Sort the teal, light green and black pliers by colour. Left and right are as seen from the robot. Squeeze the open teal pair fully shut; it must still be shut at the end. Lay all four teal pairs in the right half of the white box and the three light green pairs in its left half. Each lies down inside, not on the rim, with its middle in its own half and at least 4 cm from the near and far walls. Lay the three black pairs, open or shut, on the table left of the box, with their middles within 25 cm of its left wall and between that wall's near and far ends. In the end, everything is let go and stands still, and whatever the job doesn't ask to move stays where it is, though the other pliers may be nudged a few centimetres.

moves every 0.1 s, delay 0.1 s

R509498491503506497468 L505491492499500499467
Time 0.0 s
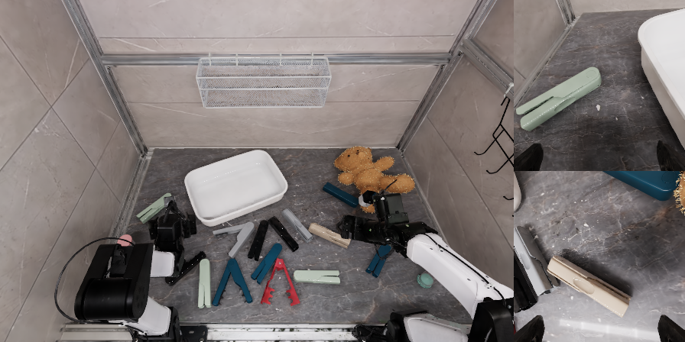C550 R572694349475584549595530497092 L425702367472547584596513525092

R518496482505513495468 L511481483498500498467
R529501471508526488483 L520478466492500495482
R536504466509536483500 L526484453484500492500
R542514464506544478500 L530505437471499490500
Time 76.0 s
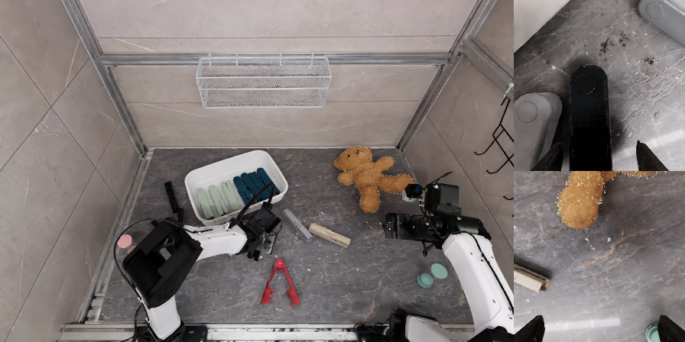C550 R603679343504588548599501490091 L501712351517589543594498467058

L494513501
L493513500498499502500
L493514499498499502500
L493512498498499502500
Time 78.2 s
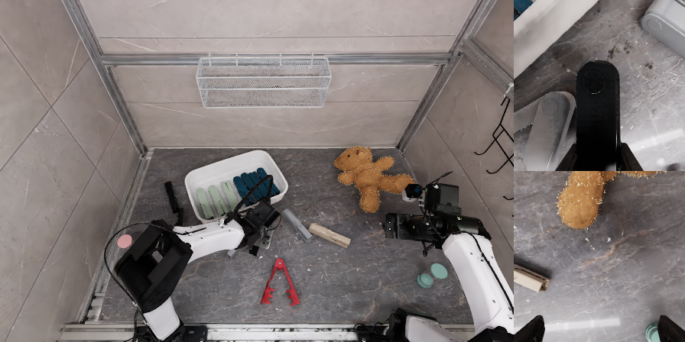C550 R603679343504588548599501490091 L499702353516589544595499469030

L445432512499487501490
L432448511497486503490
L424470514496485503490
L422481517497485502490
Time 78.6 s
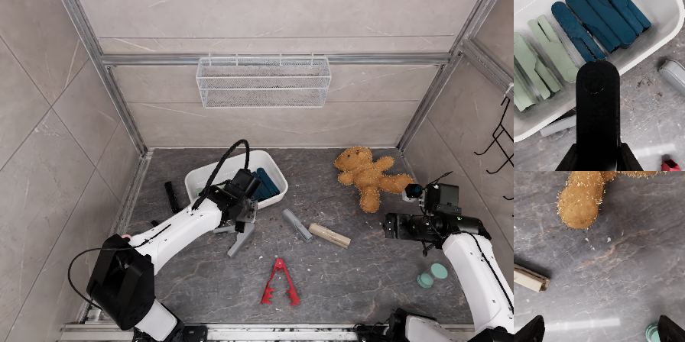C550 R603679343504588548599501490091 L484681361509587548599498485030

L423492520498485501490
L426496524499486500490
L429501527500486499490
L431508530500486499490
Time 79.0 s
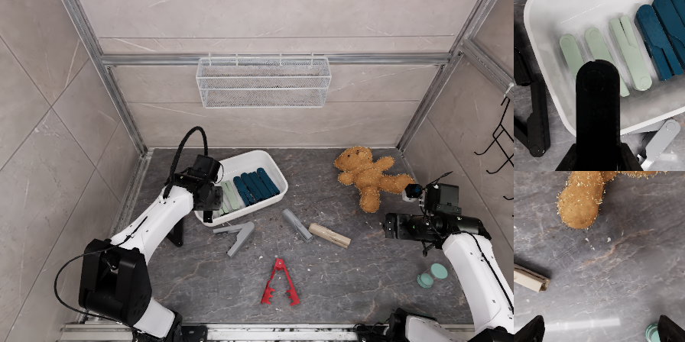C550 R603679343504588548599501490091 L456681368497590543600500507030

L433516532501486499490
L434518535504487499490
L434517537506488499490
L433515541507488500490
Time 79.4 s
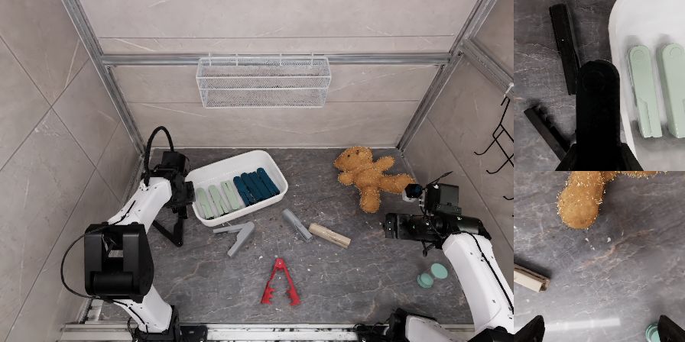C550 R603679343504588548599501490091 L431690375489593536597501526030

L435519542508490500490
L437524541508491501490
L451532534508494501490
L464537528507497501490
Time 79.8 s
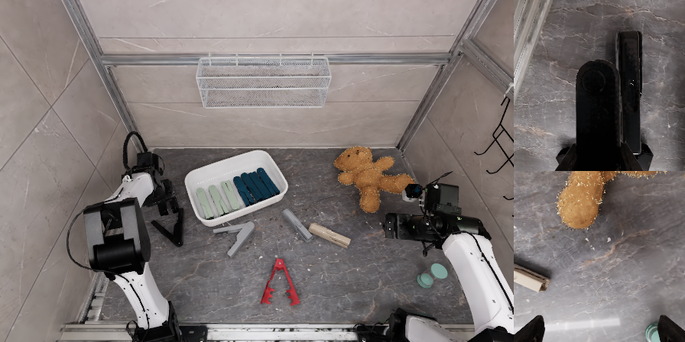C550 R603679343504588548599501490091 L409702384484593534591501540030

L482530522508500501490
L493524518508501501490
L499511515508501502490
L499504513508501502490
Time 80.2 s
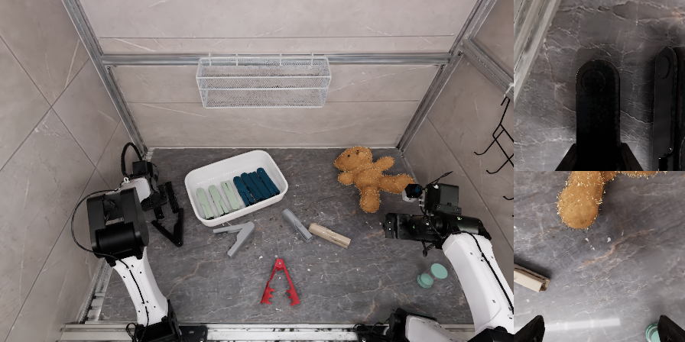C550 R603679343504588548599501490091 L402714388482592536590501543030

L500500509506501501490
L501500506504501500490
L501499505503501500490
L501499504
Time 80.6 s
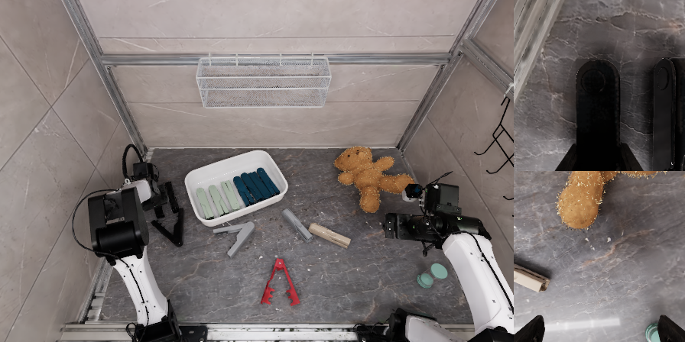C550 R603679343504588548599501490091 L402715389482590539590500543030

L501499504
L502500503
L502500502
hold
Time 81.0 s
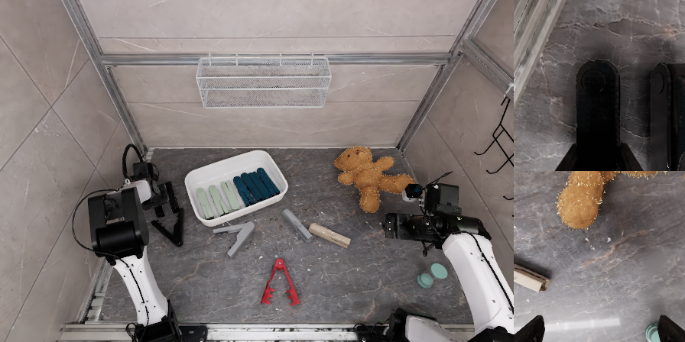C550 R603679343504588548599501490091 L402714390482589541591499542030

hold
hold
hold
hold
L500500499500500500514
